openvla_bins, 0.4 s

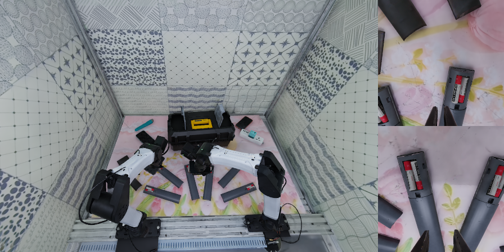R 48 248 828, -6 55 83, 100 -1 8, 24. L -195 231 851, -22 49 84, 46 -71 53, 6. Camera 877, 2 -65 -76

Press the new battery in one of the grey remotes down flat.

69 165 102 139 92 87 72 114 157 105 129 108 68 14
